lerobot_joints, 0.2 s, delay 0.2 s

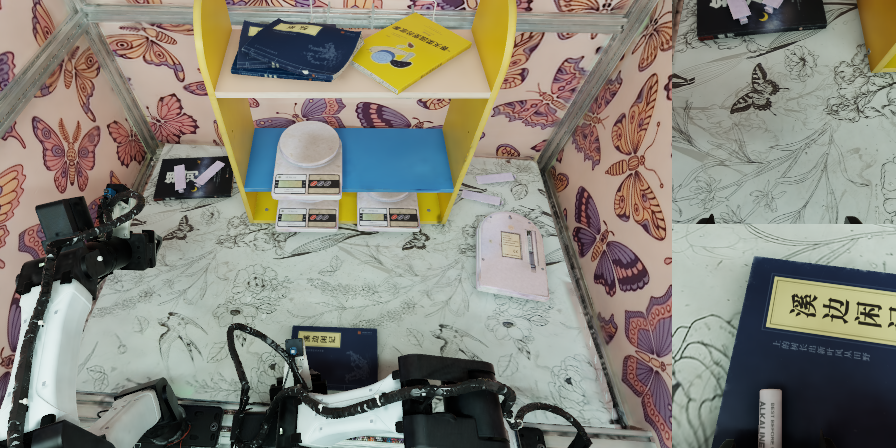R joints 93 115 68 -38 44 82, 98 59 24, 68 9 -72, 15 -99 1, 36. L joints 21 60 53 -41 14 16, 289 374 200, 69 0 -72, 1 -100 0, 60. Camera -98 -27 848, 57 4 -82, 6 -100 -1
{"right_j1.pos": 92.5, "right_j2.pos": 114.6, "right_j3.pos": 67.7, "right_j4.pos": -38.2, "right_j5.pos": 43.9, "right_j6.pos": 81.6, "right_grip.pos": 38, "left_j1.pos": 21.4, "left_j2.pos": 60.1, "left_j3.pos": 53.0, "left_j4.pos": -41.3, "left_j5.pos": 13.9, "left_j6.pos": 16.0, "left_grip.pos": 64}

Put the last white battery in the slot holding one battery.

{"right_j1.pos": 92.6, "right_j2.pos": 114.7, "right_j3.pos": 68.1, "right_j4.pos": -38.2, "right_j5.pos": 43.8, "right_j6.pos": 81.6, "right_grip.pos": 0, "left_j1.pos": 21.4, "left_j2.pos": 60.1, "left_j3.pos": 53.0, "left_j4.pos": -41.3, "left_j5.pos": 13.9, "left_j6.pos": 16.0, "left_grip.pos": 65}
